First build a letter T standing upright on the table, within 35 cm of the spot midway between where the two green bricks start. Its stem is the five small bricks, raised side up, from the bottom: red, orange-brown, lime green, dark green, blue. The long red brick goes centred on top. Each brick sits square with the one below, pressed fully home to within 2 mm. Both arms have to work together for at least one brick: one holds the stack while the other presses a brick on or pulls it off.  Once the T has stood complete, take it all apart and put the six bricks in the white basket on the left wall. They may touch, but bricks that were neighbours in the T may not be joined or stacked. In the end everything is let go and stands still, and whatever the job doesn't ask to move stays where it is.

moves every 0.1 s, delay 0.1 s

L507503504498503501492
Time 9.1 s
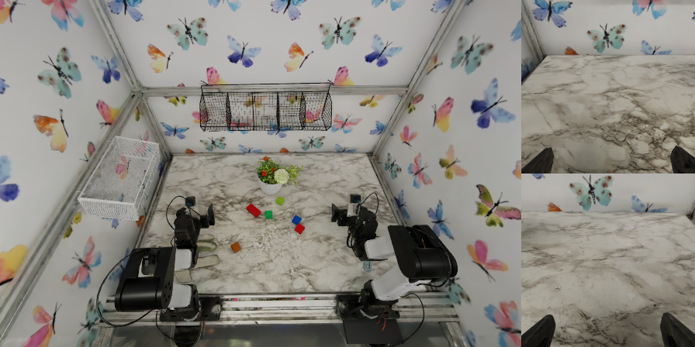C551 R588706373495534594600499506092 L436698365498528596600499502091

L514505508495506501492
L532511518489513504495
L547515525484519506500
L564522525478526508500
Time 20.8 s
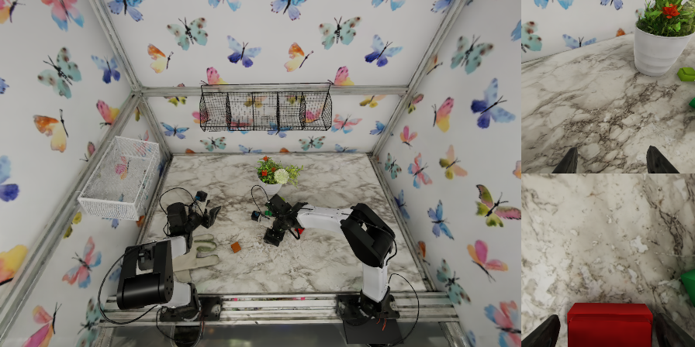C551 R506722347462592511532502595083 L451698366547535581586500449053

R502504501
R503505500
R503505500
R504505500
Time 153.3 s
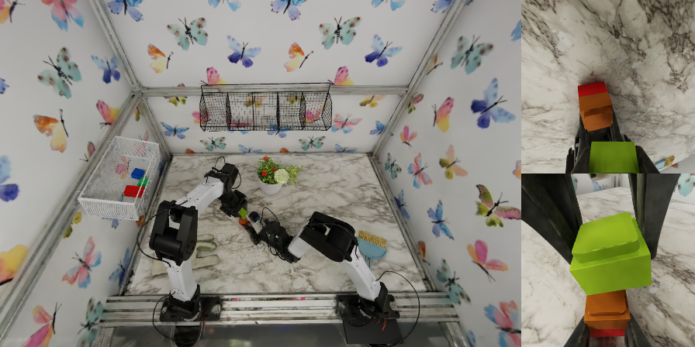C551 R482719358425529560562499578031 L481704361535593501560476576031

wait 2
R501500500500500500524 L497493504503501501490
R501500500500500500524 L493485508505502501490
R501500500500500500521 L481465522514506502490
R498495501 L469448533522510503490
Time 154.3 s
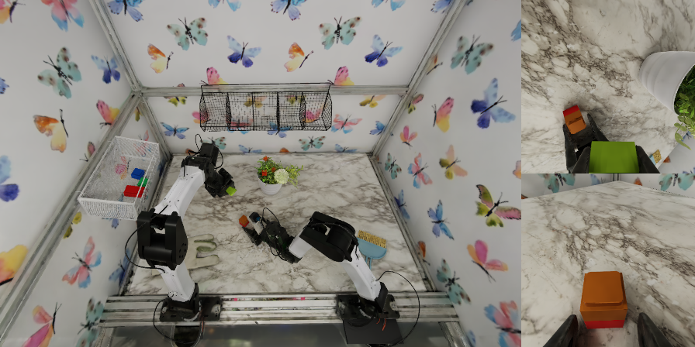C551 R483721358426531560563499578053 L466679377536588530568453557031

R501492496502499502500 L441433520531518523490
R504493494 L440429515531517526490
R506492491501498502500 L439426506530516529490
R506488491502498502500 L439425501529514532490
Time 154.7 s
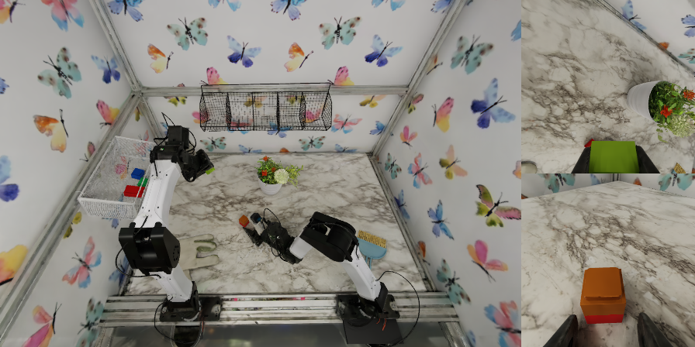C551 R484721357426531560563499578053 L447656384526579555583452529031

R503486493502498503500 L439427493526513535490
R501487494502498503500 L440429488524511537490
R499489496502498503500 L435443488518509539490
R498492496502498502500 L431456490513508540490
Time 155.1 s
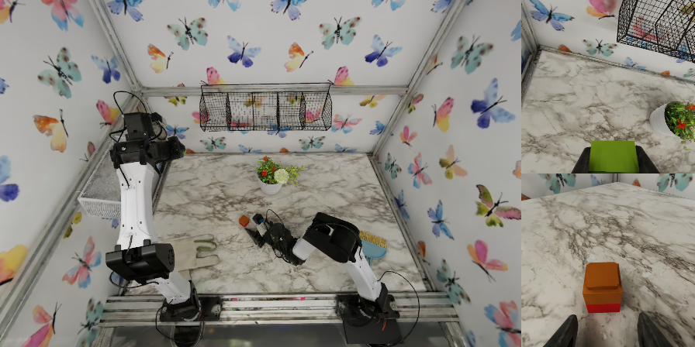C551 R486720356426531560563499578053 L427631382509565576597476509031

R498493497502498502500 L426478496505506538490
R497493497502498502500 L424496502498505537490
R497493497501498502500 L435525508488503529490
R497493497501498502500 L447546511481501521490
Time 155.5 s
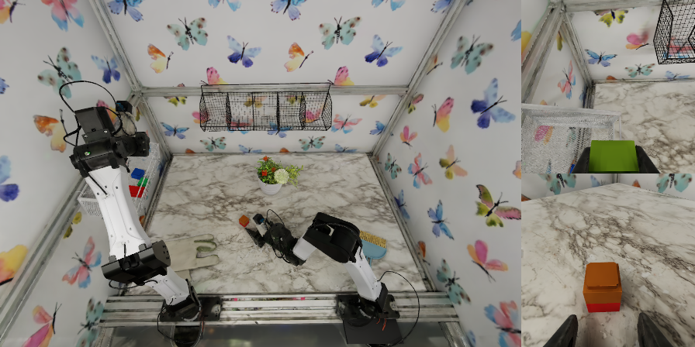C551 R486719356426530560563499578053 L403619377488556582599511506031

R498494498 L464558509476499512490
R498495498 L474559507475497508490
R499498498 L479555505477496505490
L482551503479495503490
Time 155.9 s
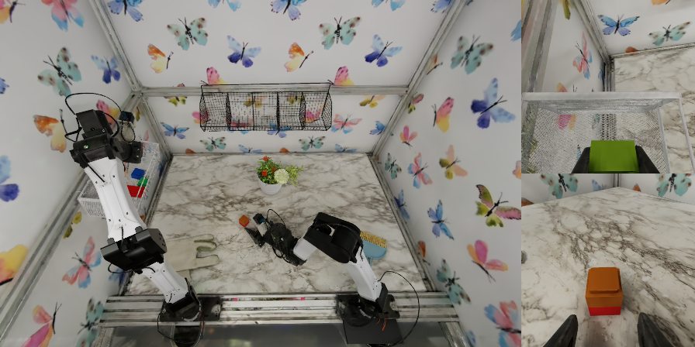C551 R486718355425529560562499578053 L392633379481571568597524503031

L485540503484495502490
L489531503488496502490
L493520504493498502490
L495513505496499502490
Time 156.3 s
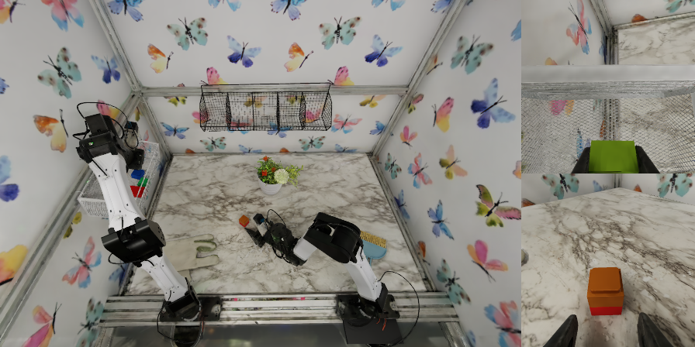C551 R486718355425528560562499579053 L388643378478580556597525503031

L496512506497499502516
L497512507497500501516
L498512507497500501515
L498512507
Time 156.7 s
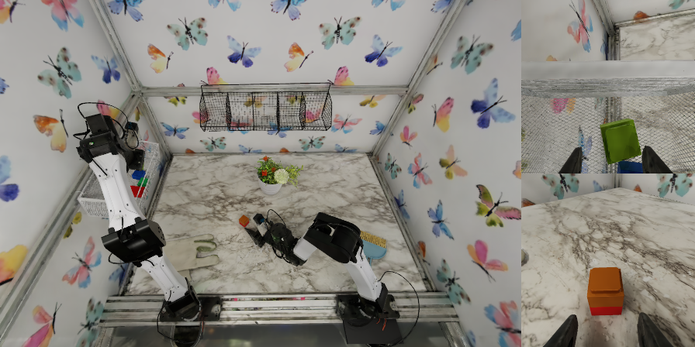C551 R486718355425528559562499579053 L388644378477580555596526503045

L497510506
L497506504
L498501502
hold
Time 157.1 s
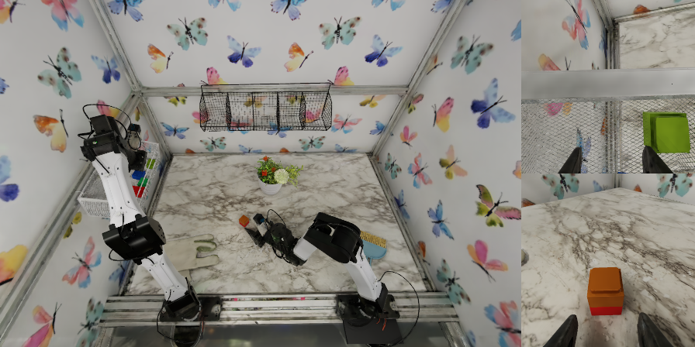C551 R486718355425528559562499579053 L388647379477582552596526502046

hold
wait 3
L502493499503500500500
L504486499505501500500
L509468499512503500500
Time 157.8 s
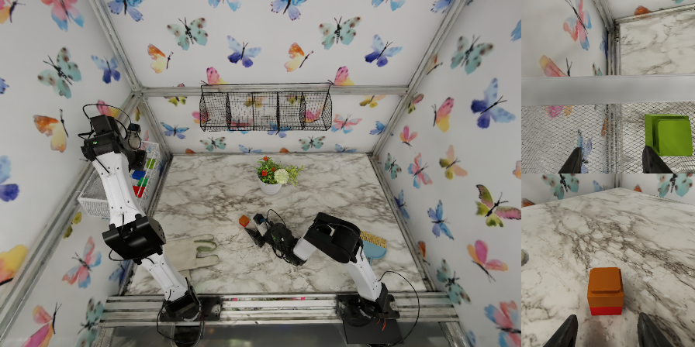C551 R486718355425528560562499579053 L387647379476582553596527502046

L514448498520505500500
L525430498528507499500
L534419497532508497500
L552434498528506488500
